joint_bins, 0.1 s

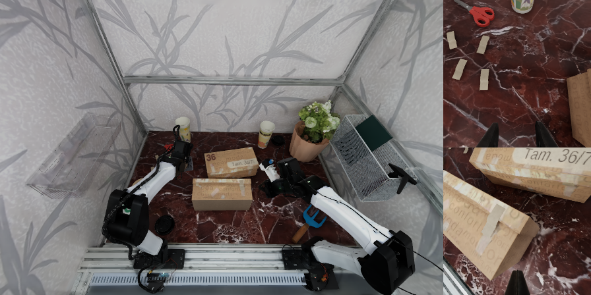R joints 26 66 50 -38 -18 6, 247 -121 165, 36 53 -76, 52 -80 -31, 0. L joints -15 88 62 -30 -15 -21, 389 245 136, 60 11 -79, 18 -98 1, 35. Camera -139 61 879, 65 -1 -76, 0 -100 1

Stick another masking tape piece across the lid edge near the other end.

136 130 129 131 137 130 0 134 132 125 135 131 133 93
